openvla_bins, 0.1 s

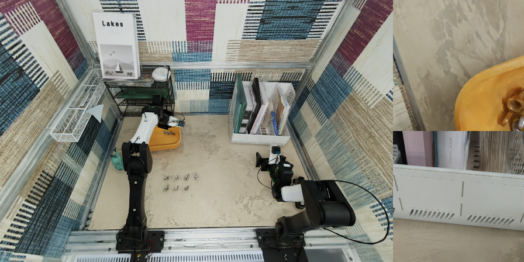R 373 122 929, 0 -60 80, 100 -3 -2, 89. L -142 -48 1038, 33 16 93, -28 96 -7, 21. Camera 904, 0 -62 -79

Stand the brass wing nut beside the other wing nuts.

128 128 128 128 128 128 255 128 129 130 127 128 128 58
